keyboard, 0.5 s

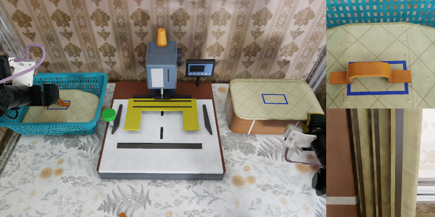R 448 591 466, 3 6 100, 1 -100 6, 25. L -394 516 525, 1 65 76, 100 0 -2, 77. Camera 704, -2 75 66, 100 2 0

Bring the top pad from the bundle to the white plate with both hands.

R> a2 x25
